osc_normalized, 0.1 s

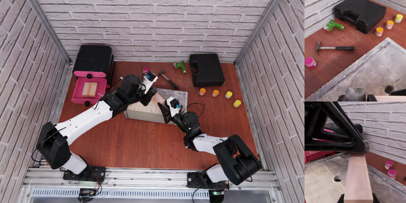R 324 -59 184, 70 71 -1, 71 -70 -1, 20. L 366 -10 232, 61 -59 -53, -70 -72 0, 22. Camera -94 -28 961, 48 2 -88, 6 -100 1

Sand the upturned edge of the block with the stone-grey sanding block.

[0.000, 0.000, 0.000, 0.000, 0.000, 0.000, 0.88, -0.061, -0.063, -0.001, 0.000, 0.000, 0.000, 0.87]
